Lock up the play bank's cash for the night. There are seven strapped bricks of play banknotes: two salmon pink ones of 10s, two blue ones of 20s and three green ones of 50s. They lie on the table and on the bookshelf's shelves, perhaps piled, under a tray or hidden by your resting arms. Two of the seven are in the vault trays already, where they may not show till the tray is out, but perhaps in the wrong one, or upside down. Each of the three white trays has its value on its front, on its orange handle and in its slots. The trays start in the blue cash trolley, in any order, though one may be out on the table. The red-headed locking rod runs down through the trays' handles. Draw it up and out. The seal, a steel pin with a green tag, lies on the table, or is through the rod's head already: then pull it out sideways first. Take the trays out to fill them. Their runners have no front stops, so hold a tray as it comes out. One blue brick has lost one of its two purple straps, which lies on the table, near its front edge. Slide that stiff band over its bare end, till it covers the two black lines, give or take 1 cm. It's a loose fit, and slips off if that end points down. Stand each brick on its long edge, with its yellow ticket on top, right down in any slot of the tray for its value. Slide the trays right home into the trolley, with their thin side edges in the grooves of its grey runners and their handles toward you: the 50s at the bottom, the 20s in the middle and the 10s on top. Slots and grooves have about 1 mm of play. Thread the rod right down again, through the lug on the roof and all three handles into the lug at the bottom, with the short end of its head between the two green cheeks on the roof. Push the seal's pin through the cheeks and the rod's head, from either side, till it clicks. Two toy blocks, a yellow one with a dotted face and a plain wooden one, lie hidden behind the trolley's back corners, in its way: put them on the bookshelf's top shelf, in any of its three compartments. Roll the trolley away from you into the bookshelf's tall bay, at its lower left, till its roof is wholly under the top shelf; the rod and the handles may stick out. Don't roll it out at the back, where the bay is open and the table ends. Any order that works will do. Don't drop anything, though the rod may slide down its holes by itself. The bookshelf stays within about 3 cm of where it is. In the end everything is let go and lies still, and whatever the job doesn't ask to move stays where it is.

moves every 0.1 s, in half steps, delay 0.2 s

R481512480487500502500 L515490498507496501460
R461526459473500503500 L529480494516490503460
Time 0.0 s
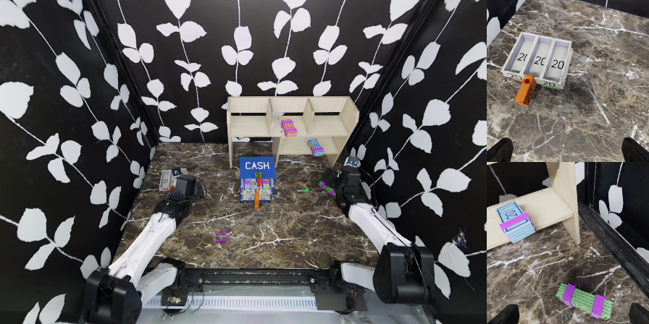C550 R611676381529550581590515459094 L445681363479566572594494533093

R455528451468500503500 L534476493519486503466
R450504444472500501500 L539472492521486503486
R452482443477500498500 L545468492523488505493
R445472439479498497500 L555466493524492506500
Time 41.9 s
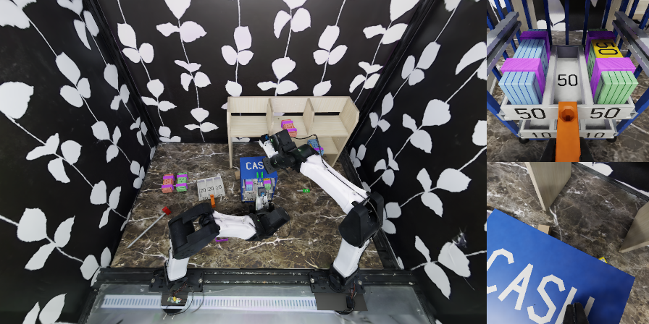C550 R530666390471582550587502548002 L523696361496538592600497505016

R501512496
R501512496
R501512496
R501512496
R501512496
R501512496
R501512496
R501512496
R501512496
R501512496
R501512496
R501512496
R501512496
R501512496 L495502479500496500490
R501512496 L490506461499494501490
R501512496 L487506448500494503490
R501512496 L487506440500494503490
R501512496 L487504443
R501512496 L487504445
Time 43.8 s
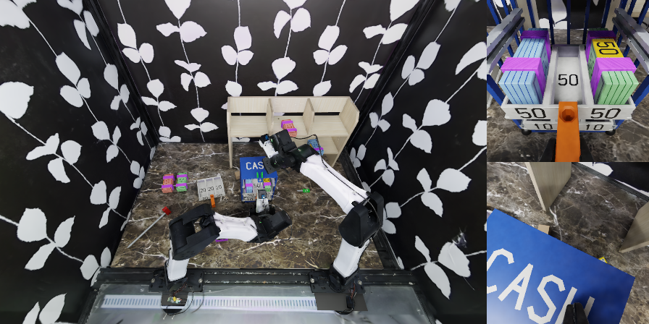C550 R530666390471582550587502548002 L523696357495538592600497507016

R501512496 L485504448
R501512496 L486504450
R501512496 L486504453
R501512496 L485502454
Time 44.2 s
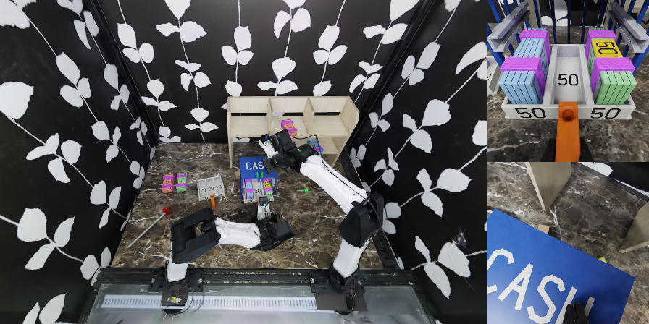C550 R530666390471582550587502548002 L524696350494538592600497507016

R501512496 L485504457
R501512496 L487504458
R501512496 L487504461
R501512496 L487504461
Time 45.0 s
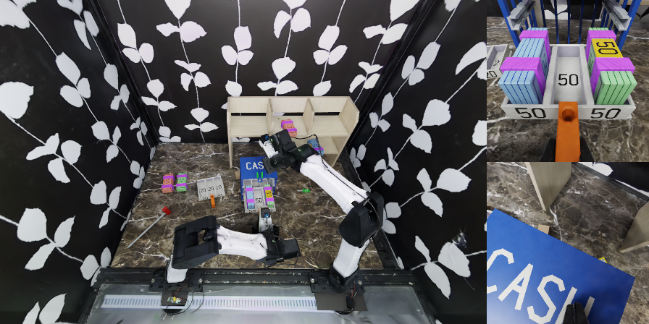C550 R530666390471582550587502548002 L525695338494540591600497507016

R501512496 L487504467
R501512496 L487500472506498503490
R501512496 L485492481510498504490
R501512496 L491484486513498504490
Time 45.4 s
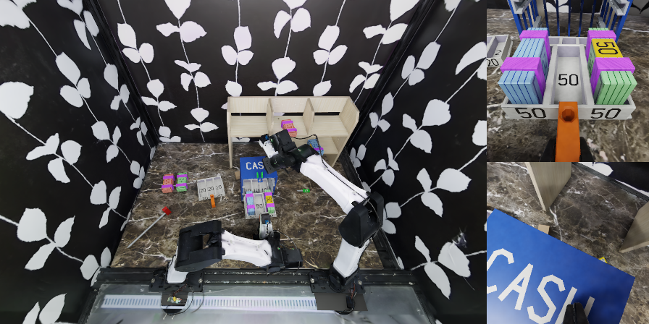C550 R530666390471582550587502548002 L525697332495542590600496508016

R501512496 L497482489513500504490
R501512496 L499484489512502505490
R501512496 L499484489513502506490
R501512496 L497484492513502506490
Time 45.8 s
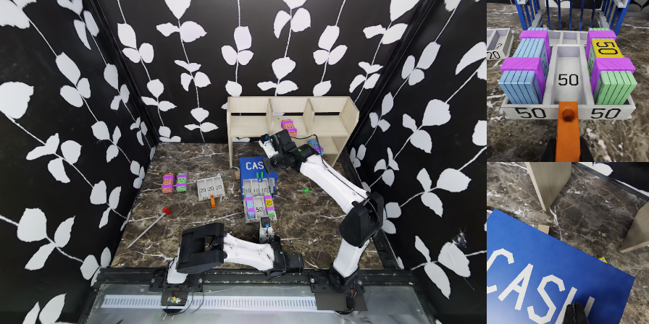C550 R530666390471582550587502548002 L525698329495544590600495508016

R501512496 L494484497515502508490
R501512496 L490484502515502508490
R501512496 L489484503515500508490
R503512497 L489484503515500508490
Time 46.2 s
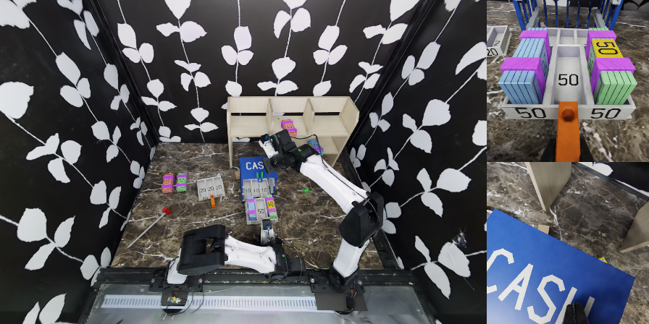C550 R530666390471582550587502548002 L526698327496544589600494508016

R503512497 L489484503515500508490
R501512496 L493484505515502508490
R501512496 L495482506514502505490
R501512496 L499482507513502504490
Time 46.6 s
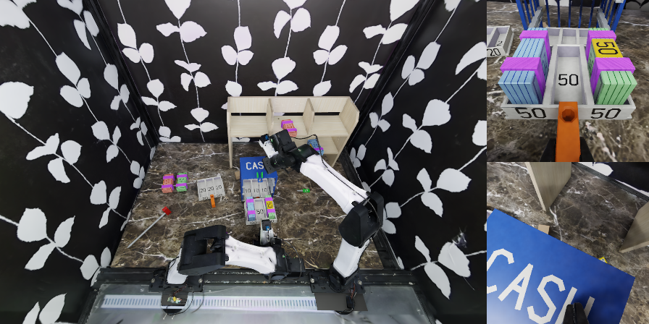C550 R530666390471582550587502548002 L526698327495544589600495508016

R501512496 L497486506511502502490
R501512496 L499490504507500501490
R501512496 L499496501
R501512496
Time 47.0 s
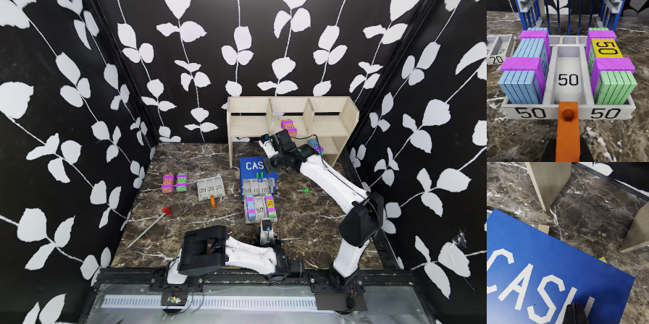C550 R530666390471582550587502548002 L525697327495540592600497507016

R501512496
R501512496
R501512496
R501512496
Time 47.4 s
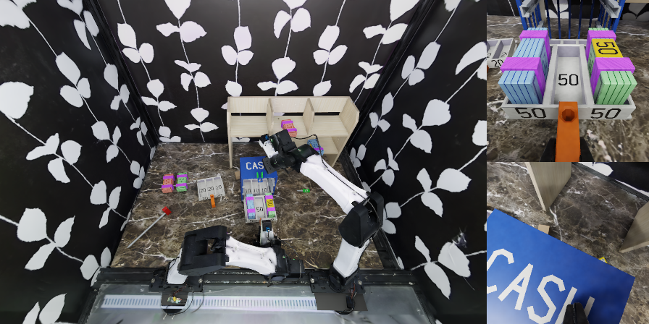C550 R530666390471582550587502548002 L525696327494538592600497507016

R501512496 L518500500499510499490
R503512497 L534500501500520497490
R501512496 L535498500500526497490
R501512496 L533488500500526494490
R501512496 L535472500499526489490
R501512496 L537468498499526486490
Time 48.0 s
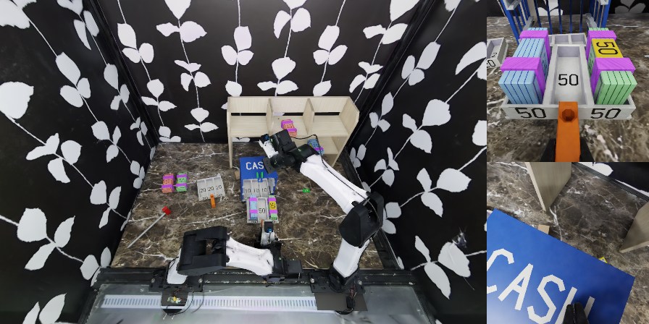C550 R530666390471582550587502548002 L527700327499539592600501501016

R501512496 L537472498499526486490
R501512496 L537476498496528486490
R503512497 L541478497495530485490
R501512496 L545476495493532483490
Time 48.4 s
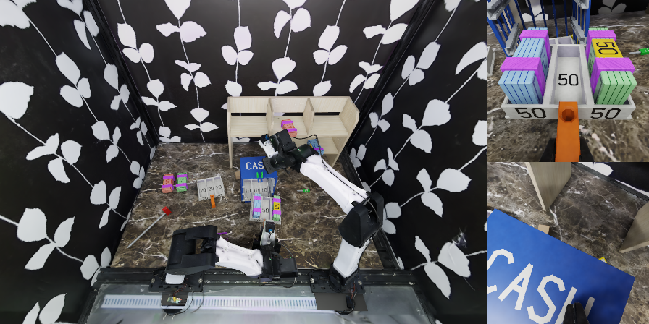C550 R530666390471582550587502548002 L528699327510537592599504488016

R501512496 L551474492493534481490
R501512496 L553474492492536479490
R501512496 L556472491493540478490
R501512496 L559468491492544476490
